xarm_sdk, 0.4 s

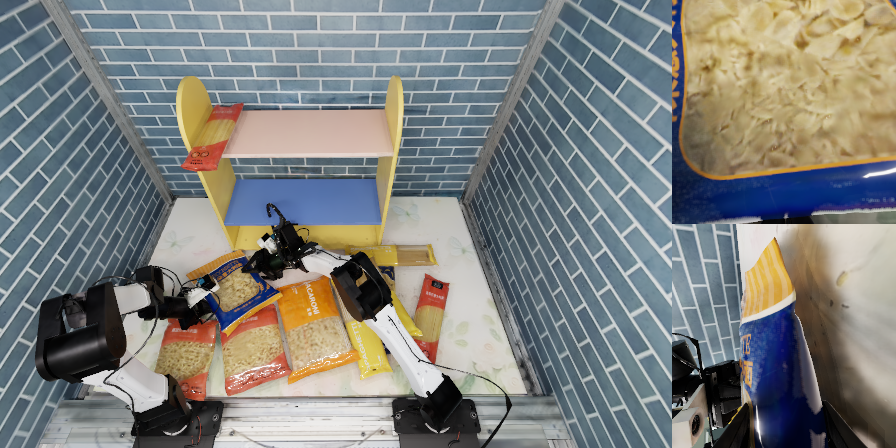R 390 200 29, -16 90 -41, 10 -40 -91, 45. L 276 298 16, 32 -55 -78, -83 -56 5, 0. Camera -123 -65 881, 64 -1 -77, -1 -100 0
right.set_servo_cartesian([390.1, 199.8, 29.1, -114.1, -1.7, 10.5])
right.set_gripper_position(415)
left.set_servo_cartesian([276.0, 298.2, 15.5, 176.1, -39.0, -53.7])
left.set_gripper_position(0)

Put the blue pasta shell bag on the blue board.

right.set_servo_cartesian([345.4, 200.0, 49.6, -111.7, 2.5, 18.9])
right.set_gripper_position(0)
left.set_servo_cartesian([261.9, 313.2, 68.5, 174.4, -41.4, -54.9])
